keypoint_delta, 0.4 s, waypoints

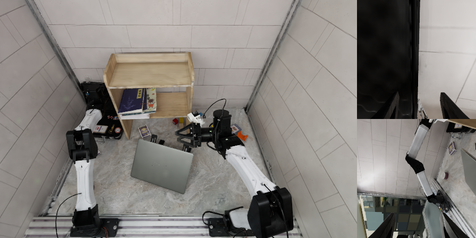R 6 578 399, -99 11 0, 11 98 17, 59. L -434 673 851, 3 13 99, 1 -99 13, 53. Camera 909, 0 76 65, 100 0 0

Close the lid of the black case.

R500500500500496499500504501 L500504505500499502501507499
